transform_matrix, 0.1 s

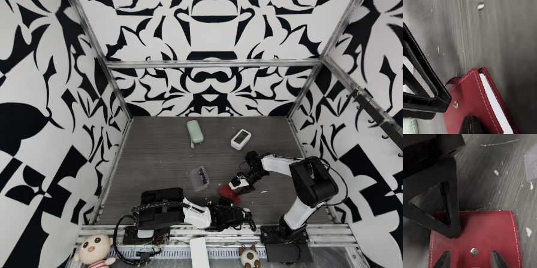R 183 -102 50, -34 66 -67, 90 44 -2, 38. L 144 -78 32, 67 -41 -62, -65 9 -76, 0. Camera -122 64 896, 62 0 -78, 0 -100 0
right matrix: -0.289 0.896 -0.338 0.183 0.610 0.445 0.656 -0.102 0.738 -0.017 -0.675 0.050; gripper: 0.038
left matrix: -0.369 -0.648 0.667 0.144 -0.907 0.095 -0.410 -0.078 0.202 -0.756 -0.623 0.032; gripper: 0.000

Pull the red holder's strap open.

right matrix: -0.304 0.894 -0.329 0.186 0.611 0.448 0.653 -0.100 0.731 -0.002 -0.683 0.049
